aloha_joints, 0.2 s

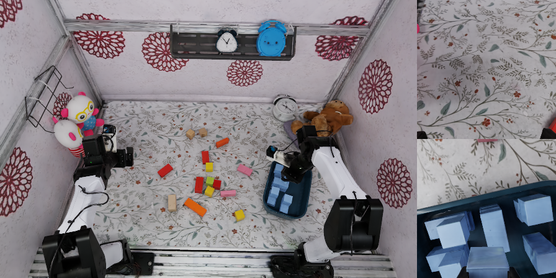R joints 1 89 71 -66 -11 -55, 289 -267 129, 10 18 -98, 84 -54 -1, 29. L joints 13 71 47 -19 10 8, 356 355 172, 76 -1 -65, -1 -100 0, 89. Camera -146 18 981, 57 1 -82, 2 -100 1
[0.221, 1.239, 0.827, -0.326, 0.169, 0.143, 0.99, 0.011, 1.555, 1.231, -1.153, -0.190, -0.963, 0.32]

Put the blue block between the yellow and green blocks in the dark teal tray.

[0.221, 1.239, 0.827, -0.326, 0.169, 0.143, 0.99, -0.119, 1.534, 1.208, -1.199, -0.250, -1.269, 0.25]
